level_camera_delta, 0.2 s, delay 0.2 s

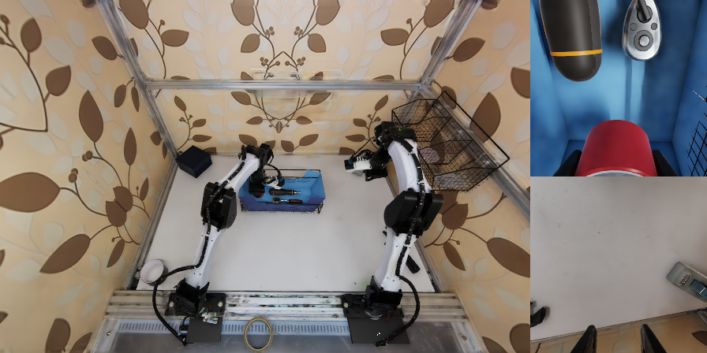R 411 686 567, -1 98 18, 6 -18 98, 31. L -36 805 575, 1 100 4, -4 4 -100, 48. Camera 880, 0 77 63, 100 0 0

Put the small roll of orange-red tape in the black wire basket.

R502499500500499497501 L502526504497499501482
